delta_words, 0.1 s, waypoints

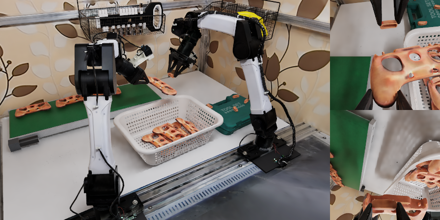R 30 432 1010, -47 86 -20, 70 22 -68, 30. L -85 434 947, 61 64 46, 51 12 -85, 28. Camera 634, 0 52 85, 100 1 0

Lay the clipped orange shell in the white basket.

R left 14 down 4 near 4 tipnear 1 tipleft 1 close 30 L right 14 away 6 tipaway 5 cw 5 tipright 3 close 28
